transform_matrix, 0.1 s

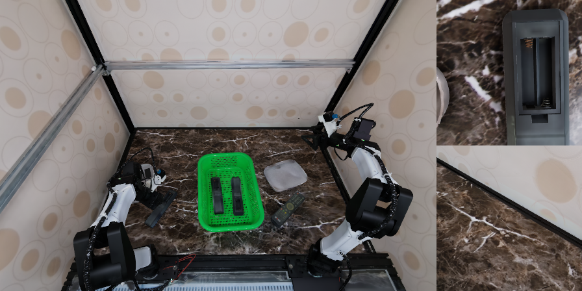R 455 -339 274, 71 62 -34, 66 -75 0, 75. L 252 327 88, 30 -16 -94, -53 -85 -2, 65. Camera -129 65 881, 65 -1 -76, -1 -100 1
right matrix: 0.256 0.661 0.705 0.455 0.231 -0.750 0.620 -0.339 0.939 0.004 -0.345 0.274; gripper: 0.075
left matrix: 0.794 -0.531 0.296 0.252 -0.506 -0.847 -0.161 0.327 0.336 -0.022 -0.942 0.088; gripper: 0.065

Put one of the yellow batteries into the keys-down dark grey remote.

right matrix: 0.259 0.661 0.705 0.454 0.230 -0.750 0.620 -0.339 0.938 0.002 -0.346 0.273
left matrix: 0.672 -0.706 0.223 0.272 -0.689 -0.707 -0.162 0.356 0.272 -0.045 -0.961 0.095; gripper: 0.026
